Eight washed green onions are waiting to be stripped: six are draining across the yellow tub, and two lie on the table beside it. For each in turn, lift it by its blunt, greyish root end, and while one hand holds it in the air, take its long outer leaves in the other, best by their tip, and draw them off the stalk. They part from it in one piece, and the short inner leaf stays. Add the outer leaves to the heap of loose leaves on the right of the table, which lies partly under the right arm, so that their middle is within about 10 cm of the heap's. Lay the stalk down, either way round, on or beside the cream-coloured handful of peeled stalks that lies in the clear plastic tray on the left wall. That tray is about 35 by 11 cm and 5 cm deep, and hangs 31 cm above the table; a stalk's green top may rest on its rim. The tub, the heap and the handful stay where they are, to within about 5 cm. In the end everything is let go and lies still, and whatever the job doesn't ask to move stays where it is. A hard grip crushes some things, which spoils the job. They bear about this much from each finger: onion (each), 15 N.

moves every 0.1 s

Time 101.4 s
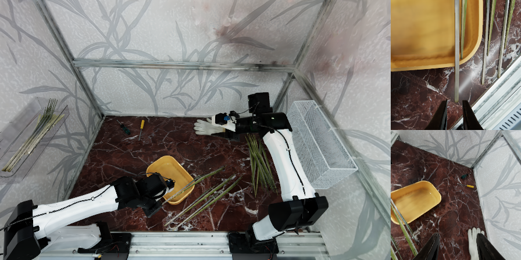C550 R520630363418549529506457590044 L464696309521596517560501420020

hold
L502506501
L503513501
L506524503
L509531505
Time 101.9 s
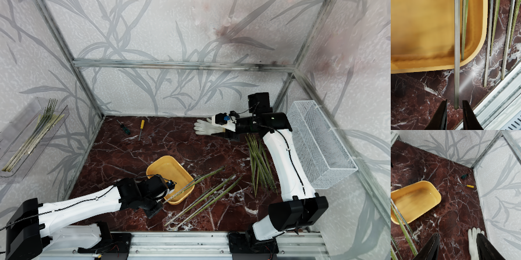C550 R520630363418549529506457590044 L464702309519597516560501420020

L511527505
L512518506
L511506506502500497500
L508500505502500498500
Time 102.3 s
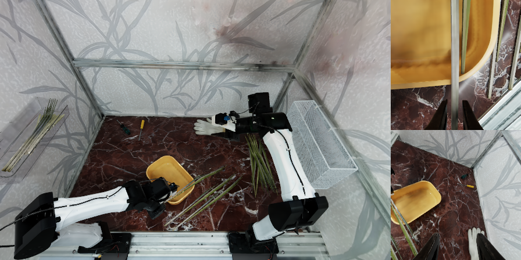C550 R520630363418549529506457590044 L466708309520597516560501420020

L504498503
L502498501
L502498501501500500487
L502498501501500500487
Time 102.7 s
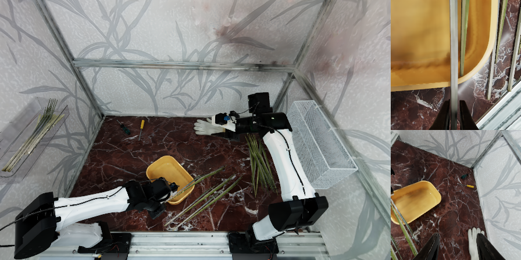C550 R520630363418549529506457590044 L466708309520597516560501420010

L501498501501500500494
L501498501
L501498501
L501498501
L502492502501501498500
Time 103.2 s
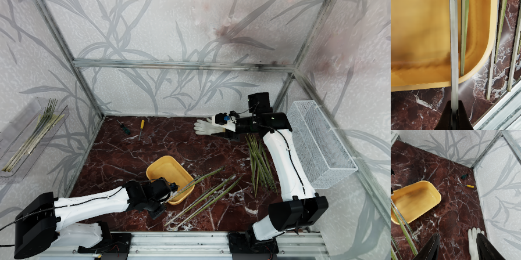C550 R520630363418549529506457590044 L467708309520597516560501420006

L502487503502501497500
L502470504505503493500
L502454506508505489500
L501434511511508484500
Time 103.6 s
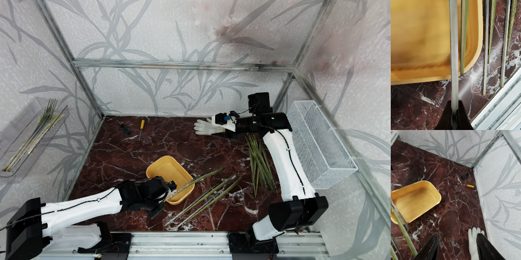C550 R521630363418549530506457590044 L467700310528594520558500419006

L498424513512509483500
L490420518513510482500
L485421518513511482500
L479426521512512482500
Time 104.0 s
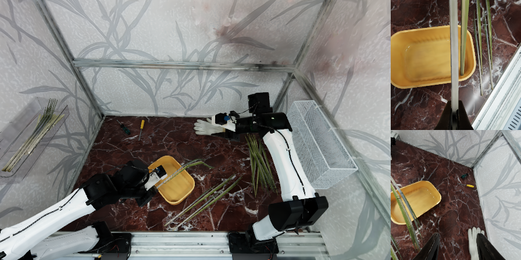C550 R521630363418550530506457590044 L463674318547582532556501417006

L477428522512514482500
L476431525512515482500
L477433524512516481500
L481439520512517482500
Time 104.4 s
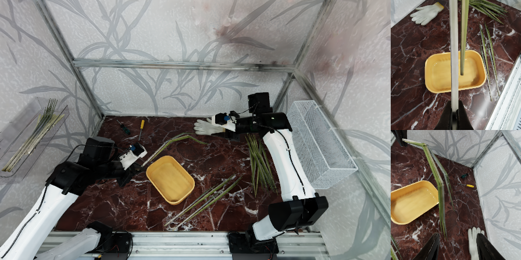C550 R521630363418550530506457590044 L451653330560568541555501417006

L486445516511518482500
L492454510510518484500
L495459507509516485500
L499469501508513488500
